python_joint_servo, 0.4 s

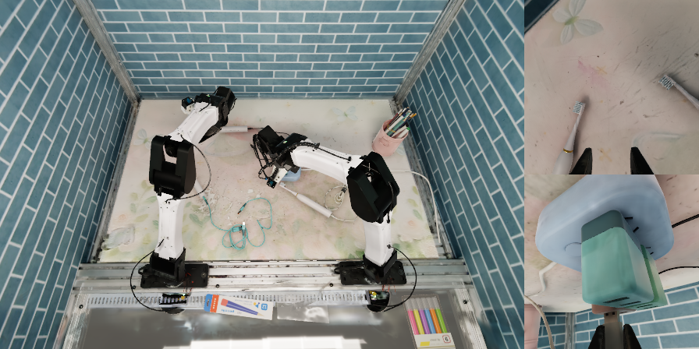R joints 44 116 89 -47 36 -105, 381 -72 100, 55 -28 -79, 57 82 11, 14. L joints -17 128 111 -67 -37 -59, 465 267 114, 26 55 -79, 73 -65 -21, 30. Camera -157 50 930, 49 -2 -87, -2 -100 1
right.servo_j([0.771, 2.030, 1.551, -0.824, 0.624, -1.826])
right.gripper.move(0.014)
left.servo_j([-0.293, 2.234, 1.943, -1.164, -0.654, -1.035])
left.gripper.move(0.030)

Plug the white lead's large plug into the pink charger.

right.servo_j([0.770, 2.081, 1.541, -0.851, 0.574, -1.829])
right.gripper.move(0.000)
